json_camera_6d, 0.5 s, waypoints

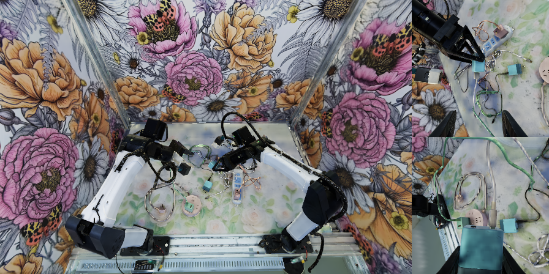R 49 135 782, -76 47 46, 44 -16 89, 41. L -70 90 694, 70 30 65, -48 87 12, 52. Camera 887, 1 -64 -76
{"right": {"position": [0.049, 0.135, 0.782], "rotation": [-0.487, -0.870, 0.078, 0.435, -0.164, 0.885], "gripper": 0.041}, "left": {"position": [-0.070, 0.090, 0.694], "rotation": [0.528, 0.392, -0.753, -0.479, 0.870, 0.118], "gripper": 0.052}}

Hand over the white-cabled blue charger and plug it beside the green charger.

{"right": {"position": [0.048, 0.125, 0.757], "rotation": [-0.476, -0.861, -0.179, -0.021, -0.192, 0.981], "gripper": 0.000}, "left": {"position": [-0.011, 0.103, 0.710], "rotation": [0.423, 0.388, -0.819, -0.513, 0.847, 0.136], "gripper": 0.052}}
